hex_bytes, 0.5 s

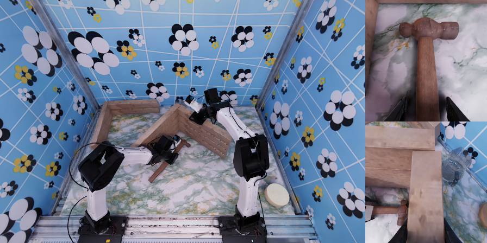R 47 690 605, -53 72 44, 59 -6 81, 35. L -67 866 471, 35 82 46, 79 0 -61, 51. Camera 882, -1 77 64, 100 1 0

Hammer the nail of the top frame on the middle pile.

7FC8037FC800800800FFF80180682E7F47FE7F8763
